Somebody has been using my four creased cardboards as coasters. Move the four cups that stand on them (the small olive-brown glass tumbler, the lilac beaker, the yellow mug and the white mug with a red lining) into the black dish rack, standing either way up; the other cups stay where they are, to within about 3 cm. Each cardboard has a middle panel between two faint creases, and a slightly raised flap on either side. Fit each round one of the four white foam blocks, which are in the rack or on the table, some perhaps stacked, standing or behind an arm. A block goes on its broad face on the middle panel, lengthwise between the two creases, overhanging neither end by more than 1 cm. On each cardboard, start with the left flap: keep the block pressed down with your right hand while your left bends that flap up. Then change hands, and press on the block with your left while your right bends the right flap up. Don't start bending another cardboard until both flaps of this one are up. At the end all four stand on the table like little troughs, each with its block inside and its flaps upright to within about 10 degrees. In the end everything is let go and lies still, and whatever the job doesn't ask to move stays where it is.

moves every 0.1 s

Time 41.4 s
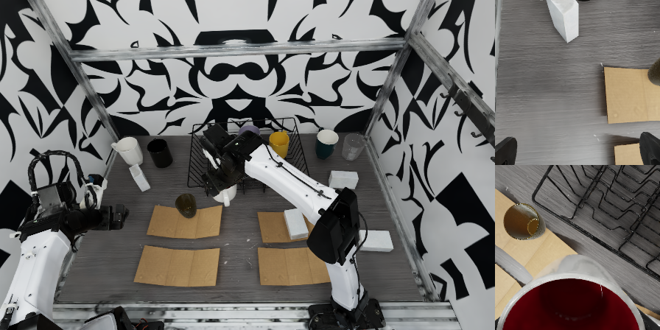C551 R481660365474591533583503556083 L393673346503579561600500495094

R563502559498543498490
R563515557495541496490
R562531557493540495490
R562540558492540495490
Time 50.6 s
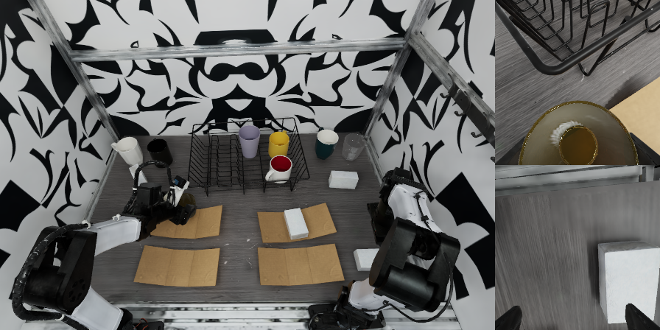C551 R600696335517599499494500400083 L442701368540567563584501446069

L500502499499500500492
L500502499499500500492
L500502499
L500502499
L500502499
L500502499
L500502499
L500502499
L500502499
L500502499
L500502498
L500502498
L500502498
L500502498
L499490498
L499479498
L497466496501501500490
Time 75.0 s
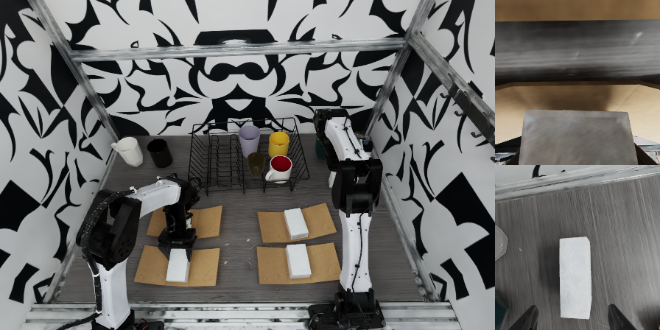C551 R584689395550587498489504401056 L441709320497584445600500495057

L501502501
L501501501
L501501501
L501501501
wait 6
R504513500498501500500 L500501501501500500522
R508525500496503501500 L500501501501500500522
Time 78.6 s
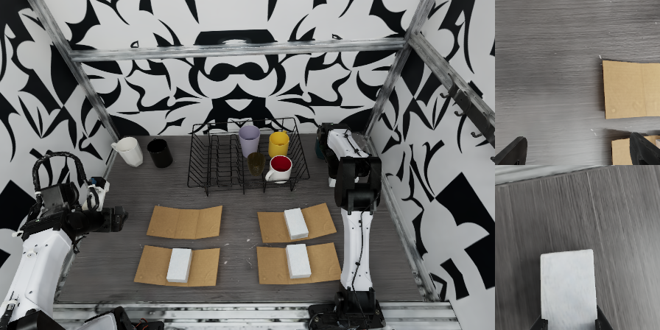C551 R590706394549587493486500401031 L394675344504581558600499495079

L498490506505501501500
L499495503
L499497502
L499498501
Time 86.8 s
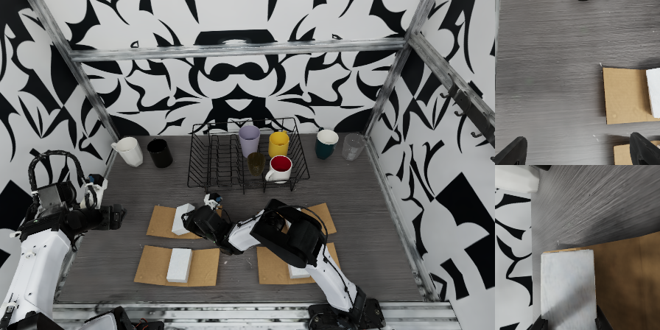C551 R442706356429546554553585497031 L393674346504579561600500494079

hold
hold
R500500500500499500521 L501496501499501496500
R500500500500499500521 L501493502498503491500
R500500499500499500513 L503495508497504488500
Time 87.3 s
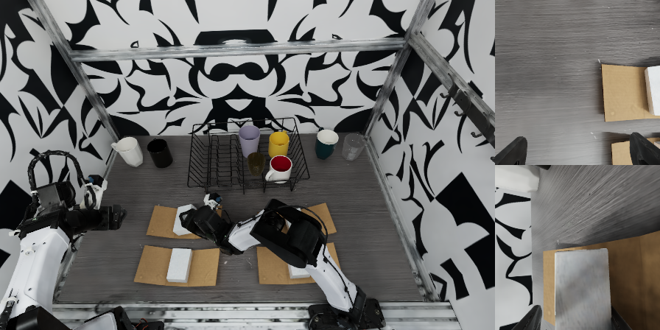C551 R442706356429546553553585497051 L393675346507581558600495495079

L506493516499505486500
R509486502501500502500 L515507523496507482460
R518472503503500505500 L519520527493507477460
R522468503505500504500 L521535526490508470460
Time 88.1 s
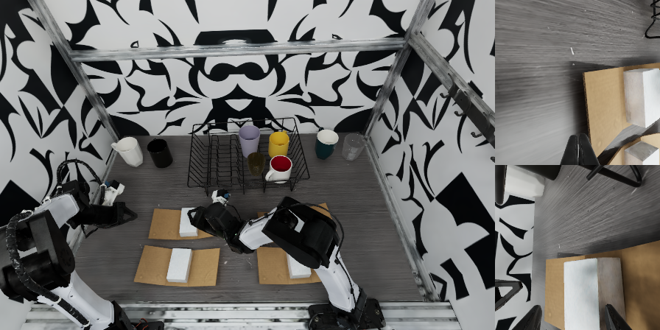C551 R450702357429545554556583503051 L400700355552578535584446494000

R492476500517491487500 L517528508497507473500
R484471499521489481460 L514515508501505482500
R477465499524487477460 L511508507503503488500
R475473495524486473467 L508499506504502492500
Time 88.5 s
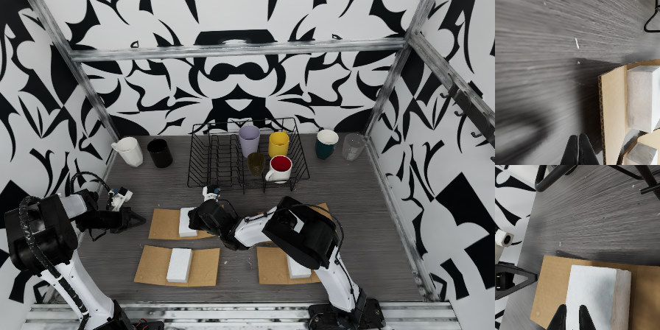C551 R445699357431548554568568527007 L403711357568568529572430494000

R478488489522486469487 L505495506504501494500
R490503490518489470500 L505495504503501495500
R498513494515491472500 L504495504502501496500
R504521499509495478500 L504495503502501496500
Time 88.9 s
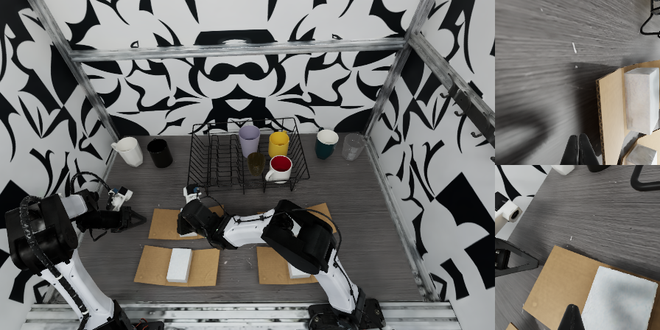C551 R440697355435553554576545547000 L404711357569566530571430493000

R505524503505498485500 L504495503502501496500
R502515502503499491500 L503495502501501497500
R500505502502500495500 L502496502
R499498502502501497500 L502498500
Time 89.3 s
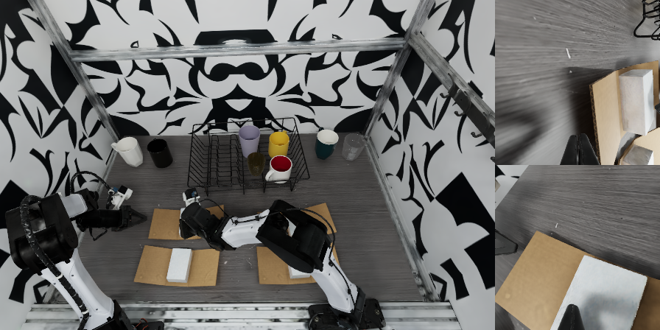C551 R442703354439558554578536551000 L404710358571564530569428491000

R499496503 L502499499
R499496503 L502500498
R499496503
R498496502
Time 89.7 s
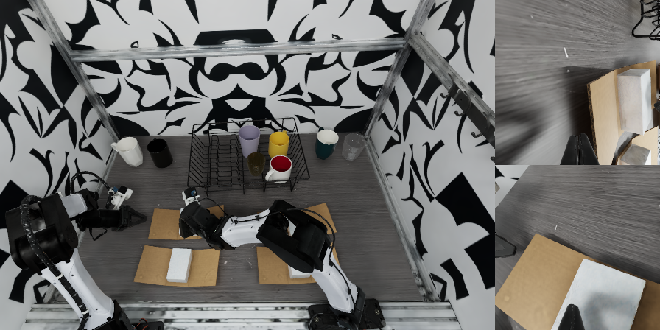C551 R442702355439558555579535550000 L405710358571563530568427491000

hold
hold
R500502498
R499502498
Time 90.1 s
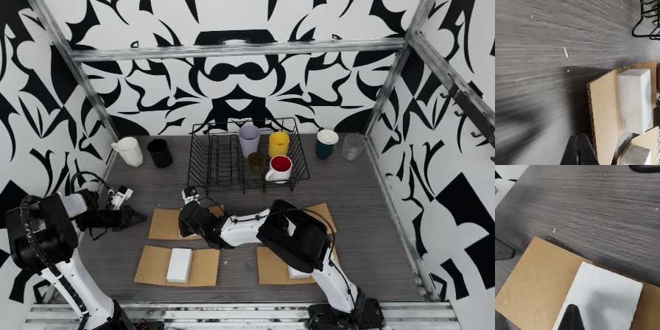C551 R442701356441558556580534550000 L405710358571563530568427491000

R499501498
hold
hold
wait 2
R502507499500496501500 L500509494499495501500
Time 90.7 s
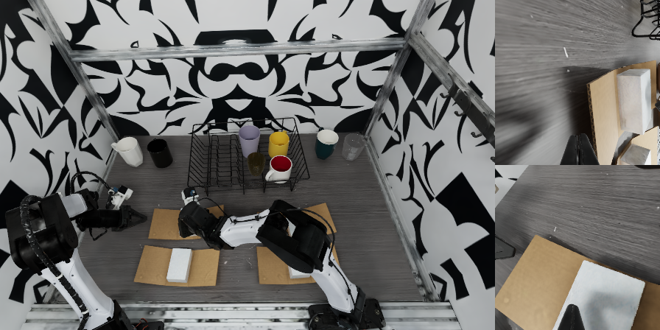C551 R441702355440558556580534550000 L405710358571563530568427491000

R504514499500491500500 L502518488499491501500
R508521497498491498500 L503519486499492501500
R510527495497493495500 L499510494502494503500
R512527496496496494500 L499502504504496505500
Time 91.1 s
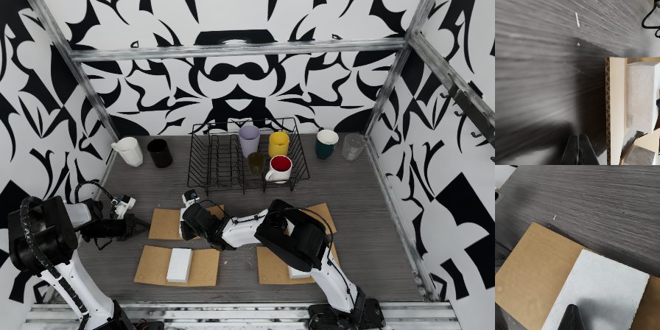C551 R442706354438559551577533554000 L408715353572562532566425498000

R514530493495497492500 L505503503503498505500
R514530494494498492500 L511503503502498505500
R515530494494498492500 L516503503501499504500
R515531493494498492500 L517490503501499503500
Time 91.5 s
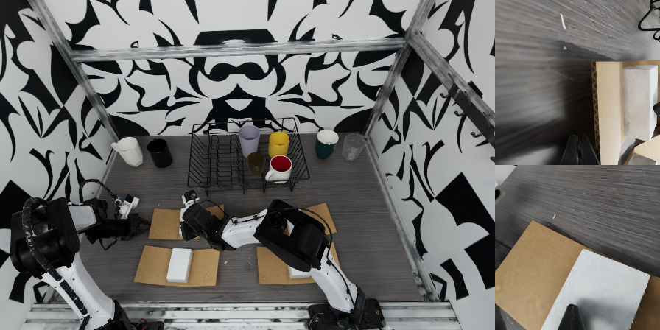C551 R442706354438560551577533555000 L412715354571562533566425497000

R516531493494498492500 L515478503502498502500
R516532493494498491500 L515468503503498501500
R517533493494498491500 L516463504504498500500
R517534493493498491500 L522467503503498499500
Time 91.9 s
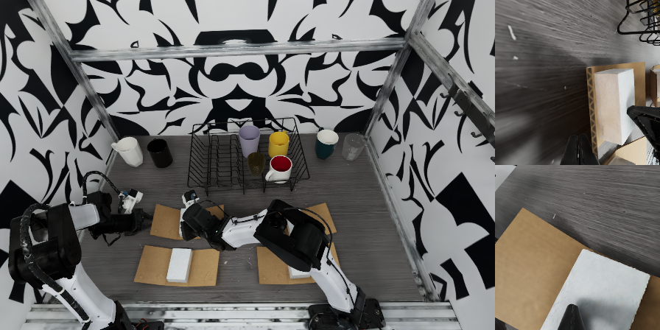C551 R442706354438560551577533555000 L418707355571562535567426495000

R517535492493498491500 L527472500501498497500
R518536492493498490500 L530478499500498497500
R519537492493498490500 L529481502502497497500
R518536492493498490500 L525485504503497497500
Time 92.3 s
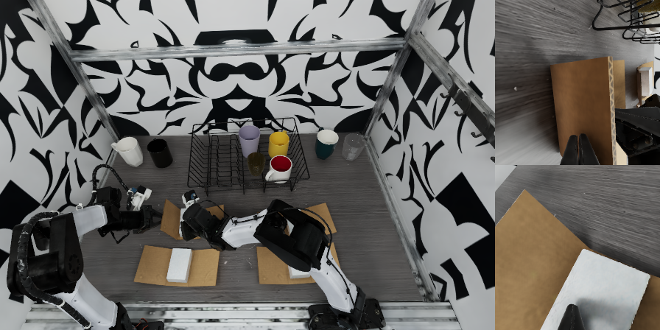C551 R442706354438559551577533555000 L428701353573560533565424495000

R518535492493498491500 L521488505503496498500
R517534493493498491500 L511490507504496499500
R517533493494498491500 L504491507504497500500
R516532493494498491500 L498492507505497500500
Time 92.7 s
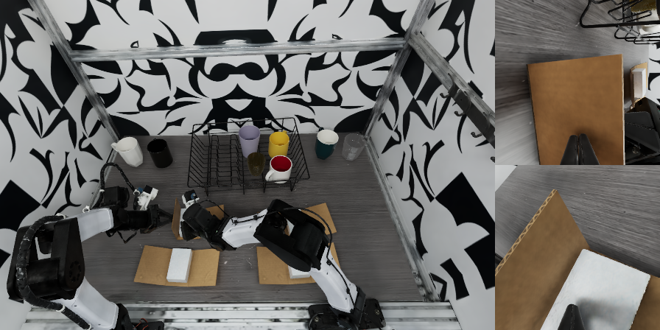C551 R442706354438559551577533555000 L433700354574559533563423497000

R516531493494498492500 L497493506504498501500
R516530494494499492500 L497493506505498501500
R515529494494499492500 L498494505504498501500
R515528494494499493500 L498494504504499501500
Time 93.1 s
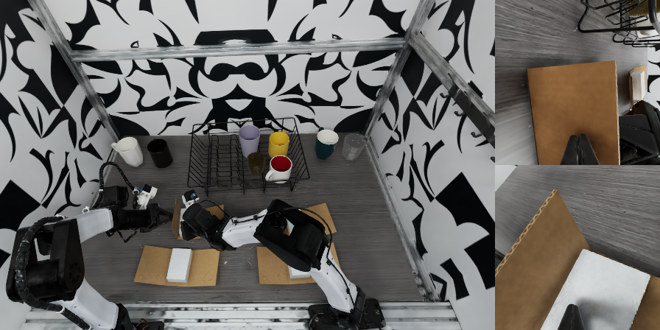C551 R442706354438559551577533555000 L433699355573558536563423496000

R514527494495498493500 L498497503
R510517497496498496500 L495499501
R506508499498499499500 L492501500
R504497500499499501500 L489501500
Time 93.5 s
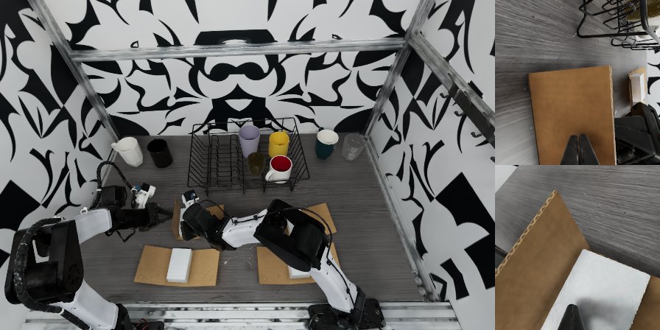C551 R442706354438559551577533555000 L431699355573558537564423495000

R502486500501499502500 L488501499
R502481497 L492501499
R503475495 L496500500
R503476496
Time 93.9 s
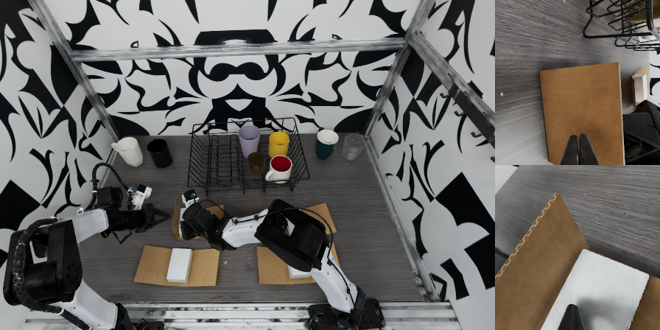C551 R442705354438559551577533555000 L429699355572558538564424495000

R503477498
R502481498
R502484498
R501483499500499503500
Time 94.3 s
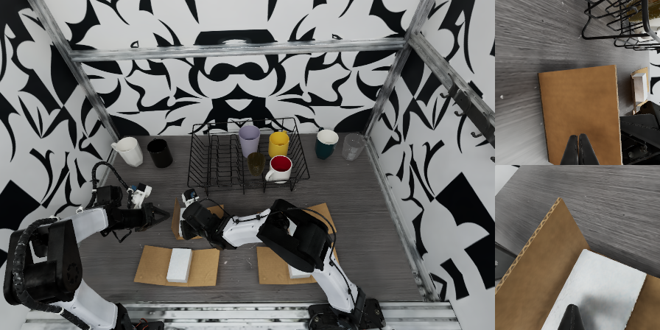C551 R442704354438560551577533555000 L428698355572558538565424494000

R501482499500499503500
R501484499500499503500 L501502498
R501490499
R502500499
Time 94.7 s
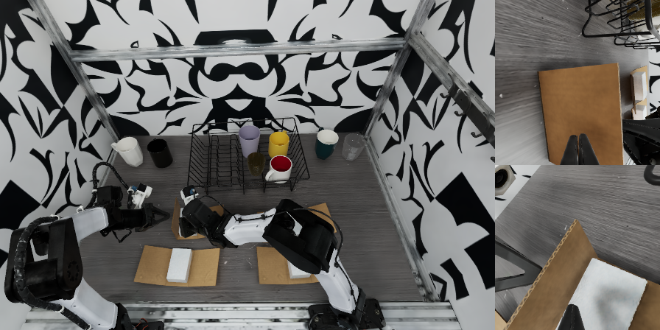C551 R442698353436557551575534556000 L429699355573558537564423494000

R502506499
R502505500
R500503500
R500502500
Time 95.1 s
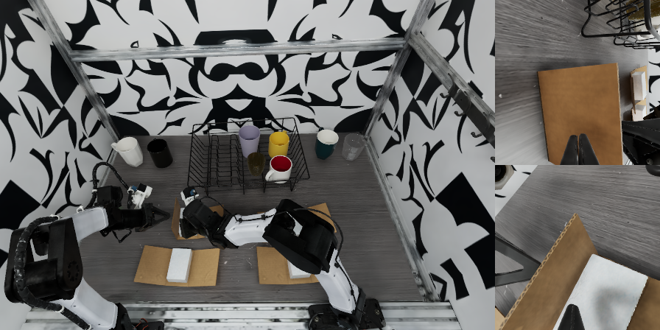C551 R442699353436558550575535556000 L429699355573558537564423494000

R500502500
R500502501
R500502501
R500502500
hold
R500492501500502503500 L492493503504498503500
R501481502499503506500 L484486506508497505500
R518476504494506510500 L486477506511495510500
R535471505490509513500 L492469505514495515500
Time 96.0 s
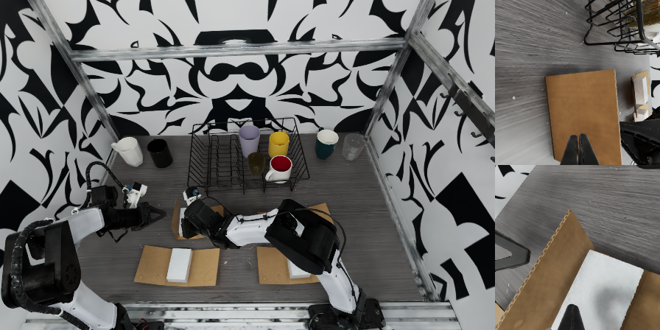C551 R445698352436559549576539552000 L425695356569558542567426493000

R556472508484513517500 L510459501516493520500
R567475511480516520500 L524457497515490523500
R566495508476517521500 L534469489515487523500
R559512504474517523500 L531480487516483523500
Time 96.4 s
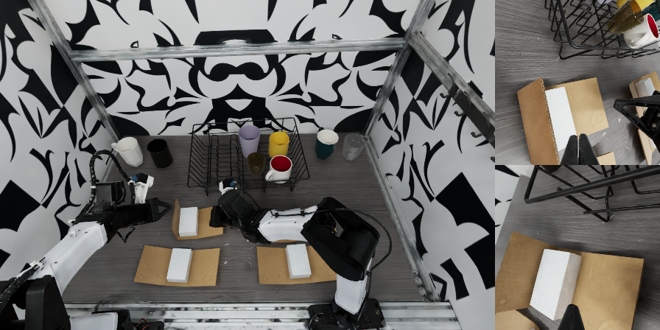C551 R467694356437559550577556531000 L435682354558562553579441481000

R541531501474515519500 L523504482515479522500
R528542500474514515500 L517517482516477521500
R509530503482509512500 L505525489518476521500
R499525503488505508500 L495523498519476520500
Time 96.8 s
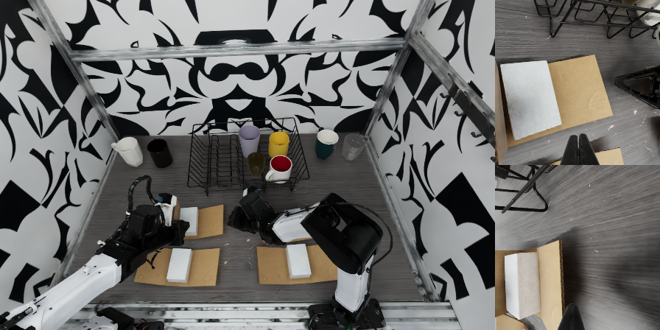C551 R480708356438565544572570499000 L449690341538567563592465481000

R496513501494502505500 L486516509521477519500
R495504502498501504500 L482512515522478518500
R496499503501501503500 L483511520518482512500
R497499503 L485510523515486506500
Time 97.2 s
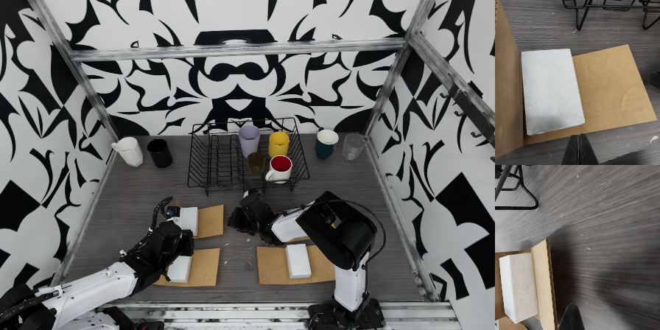C551 R480710356437565542569572495000 L447701341518566573598485490000

R498501502 L490504523512490500500
R499502502 L492500520511492498500
R499503501 L494493515510494498500
R499503500 L495491511509495498500
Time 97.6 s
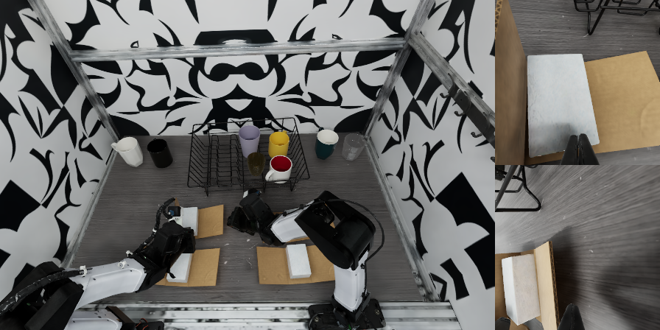C551 R479710356436564543569572495000 L446704345515563577599485493000

L495490507508496499500
L494493505506496500500
L493495503505496501500
L493496503504496501500
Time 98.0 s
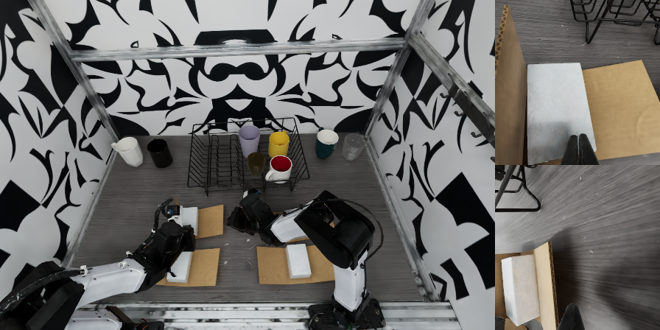C551 R479710356436563543569573495000 L446703346515560579599484494000

L493496502504496501500
L496497502503497501500
L497497501
L500498501
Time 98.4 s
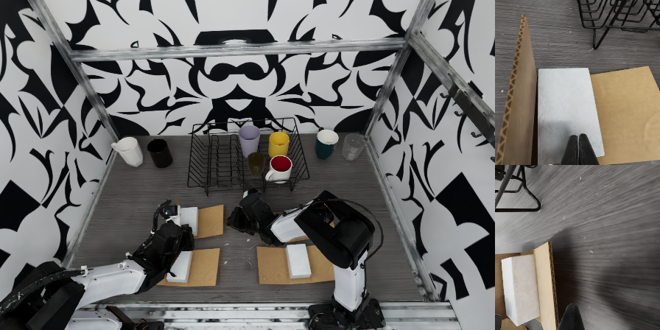C551 R479710356436563543569573495000 L444702347511558581599486496000

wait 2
L502500499
hold
R502511498498499499500 L500507502
R504521496497499497500 L499513504
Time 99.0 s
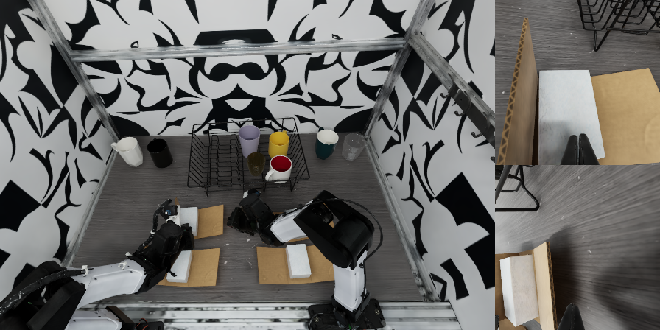C551 R479712356436564543569572495000 L444702347511557581599486497000

R503522496497499498500 L497521499496500502500
R502517498 L495522493493501503500
R494506500 L494521490492502503500
R491506499 L492527485489502505500
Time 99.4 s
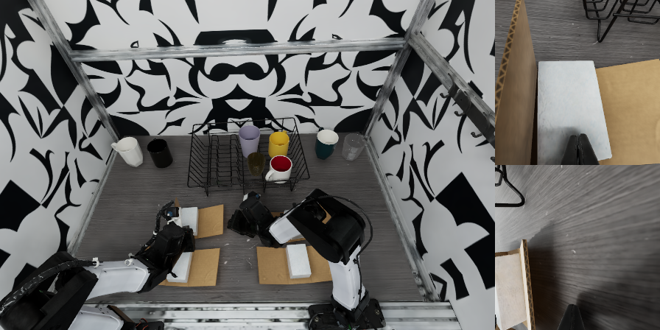C551 R479715356436564542569572495000 L444706347510559580599487497000

R486506498 L492527484489502505500
R482506498 L492527484488502506500
R479491499502500502500 L491528483488502506500
R479476501505501506500 L491529482488502506500
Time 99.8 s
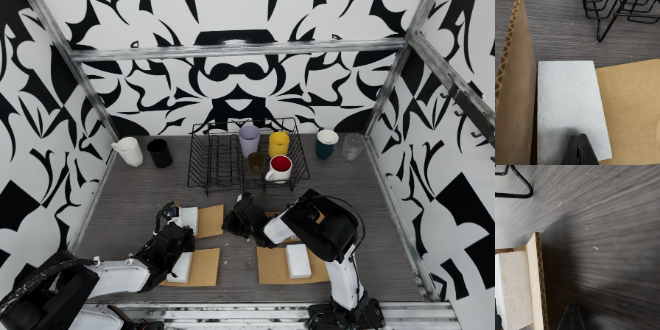C551 R473715355434563541568573496000 L444706347511559580599487497000

R479466503507502509500 L491530482487501506500
R475457506510502512500 L490530481487501506500
R469451508512502514500 L490531480486502507500
R464447509513502516500 L490532480486502507500
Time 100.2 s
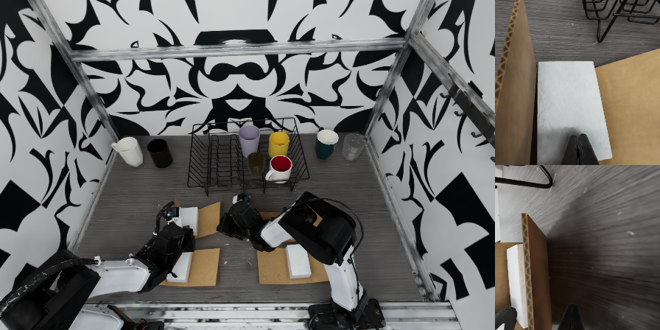C551 R468711354430558543563577499000 L444706348510559580599487497000

R461449510513502517500 L490533479485502507500
R461455510513502517500 L489534478485502507500
R466466509511503515500 L489533479485502507500
R470477508509503513500 L489532480486501507500
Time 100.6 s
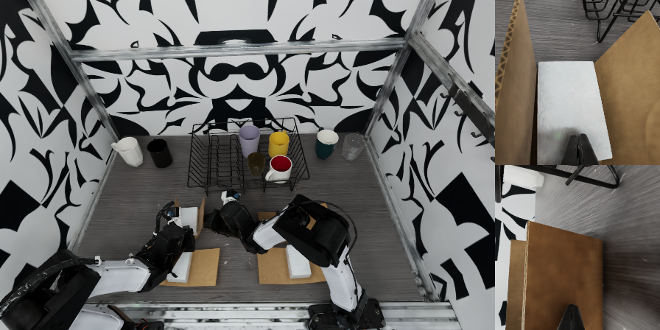C551 R457703354423544547553585507000 L444706348510558580599487497000

R480482507507503510500 L490531480486501507500
R487482507506503508500 L490530481487501507500
R492481507505502506500 L490529481487502506500
R494483506504502505500 L491528482487502506500
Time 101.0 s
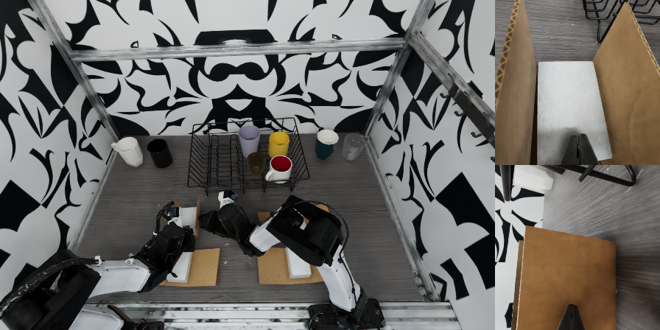C551 R455702355422539549549587509000 L444706348510558581599487497000

R494486505503502504500 L491527482487502506500
R494486505503502503500 L491526483488501506500
R495488504503501503500 L491525483488501506500
R496492502 L491525484489501505500
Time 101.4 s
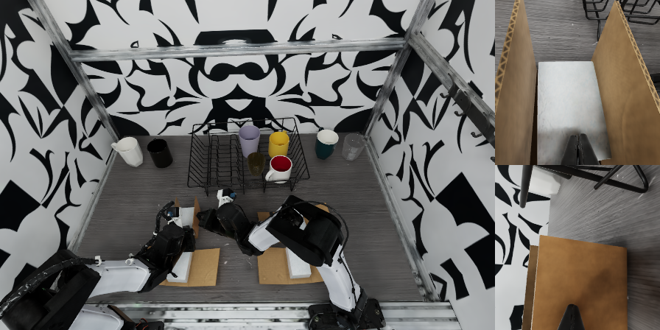C551 R453699356422536551547588510000 L444706348510558581599487497000

R502496501 L495516489492501503500
R506499500 L497507495496501501500
R510500500 L499497497498500500500
R514501500 L501487498501500499500
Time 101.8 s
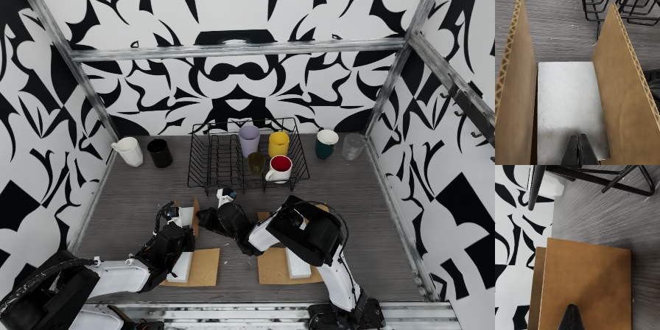C551 R454698356422534552546588511000 L444705348511558581599486497000

R513502498 L501482495
R510500499 L501479493
R507496500 L500487494
R506495500 L499496496497500501500
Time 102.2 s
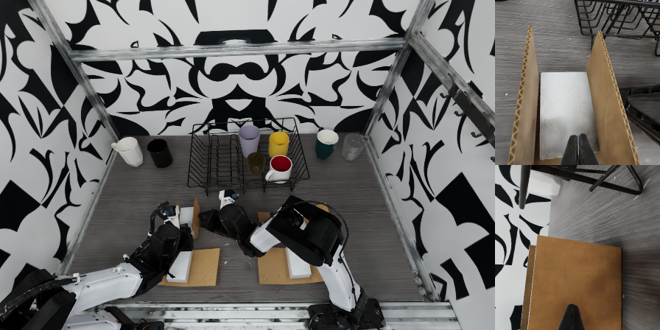C551 R455700356422535552546588510000 L444699346511556582599486496000

R506495499 L499501499497499501500
R506496499
R505496499 L502498501
R502496499 L502497502
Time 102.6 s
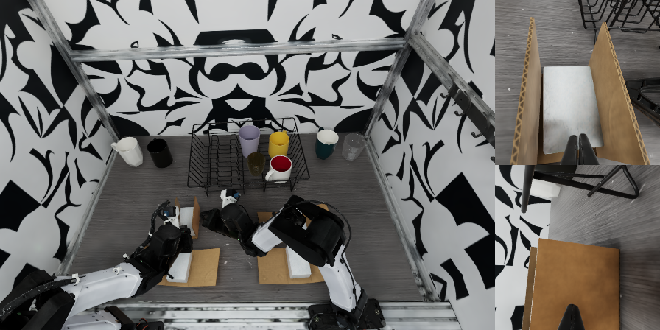C551 R456699356422535552546588510000 L443700345510558581599487497000

R501498499 L502497502
L502497502
hold
hold
